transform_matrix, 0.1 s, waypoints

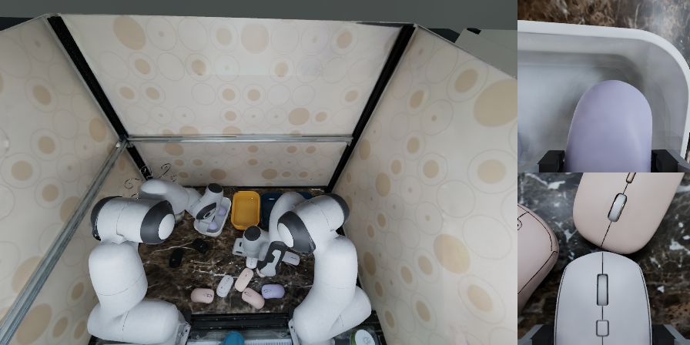R 291 -58 21, 0 0 -100, 18 98 0, 59. L 470 182 78, -9 24 -97, -96 24 15, 57. Camera -91 -49 1128, 66 -4 -75, -3 -100 3
right matrix: -0.984 0.179 0.001 0.291 0.179 0.984 -0.002 -0.058 -0.001 -0.002 -1.000 0.021; gripper: 0.059
left matrix: -0.266 -0.960 -0.088 0.470 -0.940 0.238 0.244 0.182 -0.214 0.147 -0.966 0.078; gripper: 0.057

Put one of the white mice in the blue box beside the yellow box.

right matrix: -0.984 0.179 0.002 0.290 0.179 0.984 -0.002 -0.061 -0.002 -0.002 -1.000 0.036; gripper: 0.019
left matrix: -0.266 -0.960 -0.080 0.473 -0.942 0.241 0.235 0.180 -0.206 0.138 -0.969 0.061; gripper: 0.054
